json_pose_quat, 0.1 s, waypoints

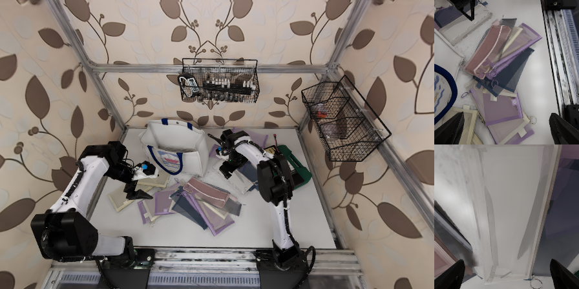R 375 -127 73, -1 0 -100, 69 -72 -1, 92. L 222 208 216, -2 -66 -75, -100 2 1, 93. Camera -122 -57 896, 63 1 -78, 1 -100 -1
{"right": {"position": [0.375, -0.127, 0.073], "rotation": [0.003, -0.928, -0.373, 0.006], "gripper": 0.092}, "left": {"position": [0.222, 0.208, 0.216], "rotation": [0.256, 0.656, -0.665, 0.247], "gripper": 0.093}}

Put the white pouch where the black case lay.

{"right": {"position": [0.377, -0.129, 0.069], "rotation": [-0.001, -0.927, -0.375, 0.004], "gripper": 0.094}, "left": {"position": [0.222, 0.207, 0.216], "rotation": [0.256, 0.658, -0.664, 0.245], "gripper": 0.094}}
